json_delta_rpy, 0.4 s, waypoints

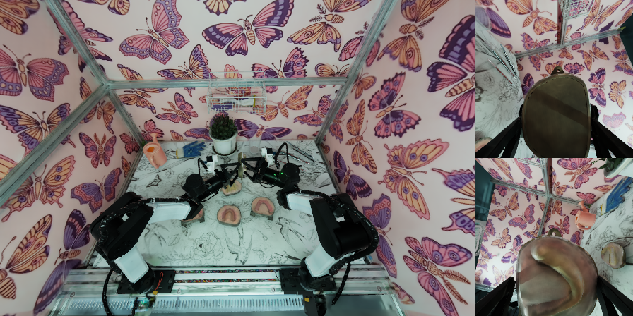R 372 -76 237, 41 91 10, 24 -1 -97, 95. L 360 -47 232, 54 -83 14, -25 0 97, 82. Camera -49 -48 798, 64 0 -77, -1 -100 -1

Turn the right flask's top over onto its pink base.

{"right": {"position": {"x": -0.1, "y": -12.0, "z": 0.0}, "rotation": {"roll": 0.2, "pitch": 0.2, "yaw": 0.0}}, "left": {"position": {"x": -4.7, "y": 25.1, "z": -10.0}, "rotation": {"roll": 11.0, "pitch": -8.7, "yaw": -9.5}, "grip": 0.63}}
